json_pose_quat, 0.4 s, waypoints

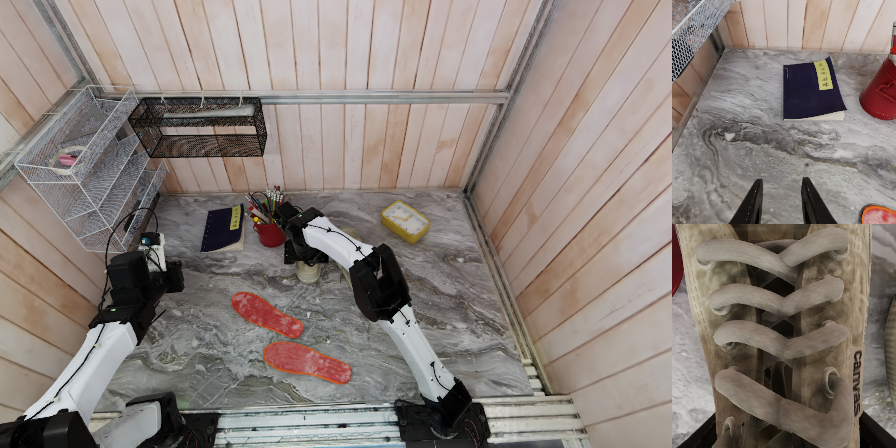R 435 7 31, 27 -1 -96, 0 -100 1, 80. L 341 342 159, 85 6 -52, 7 -100 0, 30. Camera -134 -55 869, 64 -3 -76, -3 -100 0
{"right": {"position": [0.435, 0.007, 0.031], "rotation": [0.005, 0.990, 0.000, 0.138], "gripper": 0.080}, "left": {"position": [0.341, 0.342, 0.159], "rotation": [0.016, -0.872, -0.032, -0.488], "gripper": 0.030}}

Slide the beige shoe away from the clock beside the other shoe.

{"right": {"position": [0.430, 0.001, 0.100], "rotation": [0.003, 0.989, -0.007, 0.149], "gripper": 0.093}, "left": {"rotation": [0.016, -0.872, -0.025, -0.489]}}
